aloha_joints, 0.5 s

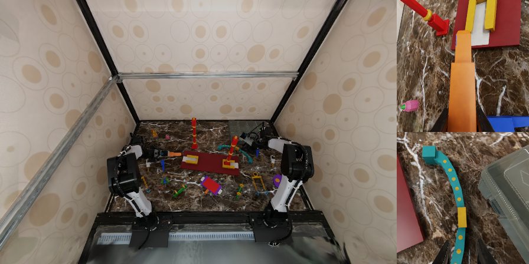R joints -5 112 70 -25 -34 -58, 433 -257 63, 39 52 -76, 84 -53 6, 25. L joints 17 101 60 -32 45 110, 373 283 86, 38 -63 -68, -87 1 -50, 27. Camera -126 71 897, 65 -2 -76, -2 -100 0
[0.289, 1.766, 1.051, -0.552, 0.789, 1.916, 0.29, -0.082, 1.953, 1.227, -0.441, -0.587, -1.014, 0.28]

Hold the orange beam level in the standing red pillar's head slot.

[-0.073, 1.228, 0.580, 0.077, 0.581, 1.772, 0.15, -0.082, 1.953, 1.227, -0.441, -0.587, -1.014, 0.28]
